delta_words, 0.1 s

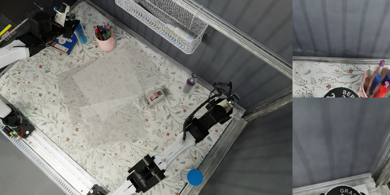R 360 935 262, 73 37 58, 62 0 -78, 30. L -339 894 655, 55 38 74, 81 0 -59, 30. Camera 1120, 0 96 29, 100 0 0

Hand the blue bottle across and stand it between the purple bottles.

R left 1 down 2 tipleft 1 close 30 L right 2 away 2 tipaway 1 tipright 1 close 30
